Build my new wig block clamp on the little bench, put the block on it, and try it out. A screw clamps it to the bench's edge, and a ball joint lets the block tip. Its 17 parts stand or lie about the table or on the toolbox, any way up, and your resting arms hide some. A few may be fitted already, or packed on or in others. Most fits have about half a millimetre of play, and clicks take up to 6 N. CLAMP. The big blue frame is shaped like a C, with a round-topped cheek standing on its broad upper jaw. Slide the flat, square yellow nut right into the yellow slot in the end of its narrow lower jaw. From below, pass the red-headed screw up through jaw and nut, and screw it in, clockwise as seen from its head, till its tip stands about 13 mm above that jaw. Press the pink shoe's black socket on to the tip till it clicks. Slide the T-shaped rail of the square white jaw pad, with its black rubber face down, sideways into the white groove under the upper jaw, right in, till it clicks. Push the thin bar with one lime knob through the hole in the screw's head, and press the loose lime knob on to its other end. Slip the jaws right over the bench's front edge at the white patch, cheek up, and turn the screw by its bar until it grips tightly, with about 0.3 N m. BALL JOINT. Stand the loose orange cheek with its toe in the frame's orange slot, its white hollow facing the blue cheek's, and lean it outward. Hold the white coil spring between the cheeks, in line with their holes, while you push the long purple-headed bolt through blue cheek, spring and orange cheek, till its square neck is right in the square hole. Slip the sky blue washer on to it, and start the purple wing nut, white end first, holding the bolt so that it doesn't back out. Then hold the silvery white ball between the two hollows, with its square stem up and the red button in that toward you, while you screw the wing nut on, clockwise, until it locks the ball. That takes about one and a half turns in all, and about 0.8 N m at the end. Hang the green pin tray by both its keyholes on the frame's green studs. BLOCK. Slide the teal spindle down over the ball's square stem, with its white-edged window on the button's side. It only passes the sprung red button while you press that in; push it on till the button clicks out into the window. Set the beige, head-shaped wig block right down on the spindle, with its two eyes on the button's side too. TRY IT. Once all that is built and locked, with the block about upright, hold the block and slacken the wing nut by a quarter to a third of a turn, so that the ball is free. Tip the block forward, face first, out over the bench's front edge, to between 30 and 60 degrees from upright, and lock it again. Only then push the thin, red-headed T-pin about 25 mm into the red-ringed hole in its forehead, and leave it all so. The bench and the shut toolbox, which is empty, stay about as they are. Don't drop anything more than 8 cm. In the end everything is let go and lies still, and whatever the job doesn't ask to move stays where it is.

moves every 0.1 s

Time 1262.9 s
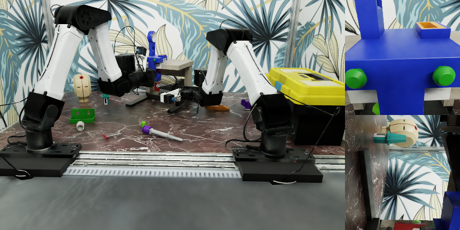C519 R485570529408502539498400500023 L480552534541498591591501459026

R497488496 L501504500
R497489498 L501504500
R499491500 L501504500
R501495501 L501504500
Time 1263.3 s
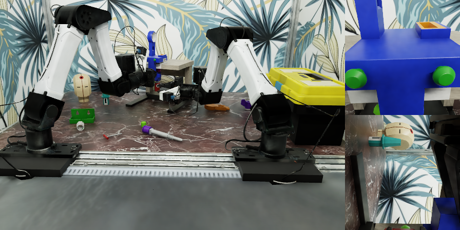C519 R484567528407500538499400498023 L480552534541498591591501459026

L501504500
L501504500
L501504500
L501504500
L501504500
R502501504499502500500 L501504500
R504501506499503500500 L501504500
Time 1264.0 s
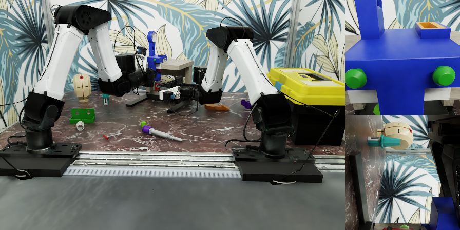C519 R484567529408500538499400499023 L480552534541498591591501459026

R505501509499505500500 L501504500
R505501509500504500500 L501504500
R505500509500505500500 L501504500
R505499511500505500500 L501504500
